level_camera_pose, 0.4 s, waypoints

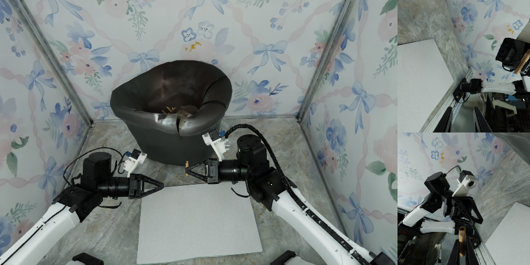R -47 547 338, -97 19 14, 23 80 55, 6. L -151 622 329, 94 31 16, 35 -88 -33, 25. Camera 876, -3 75 66, 100 4 0
R488637334403519514523580555006 L462655332594531516535412467025

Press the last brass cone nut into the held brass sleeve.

R486621351418543537556548567000 L447662331565569532576440477025
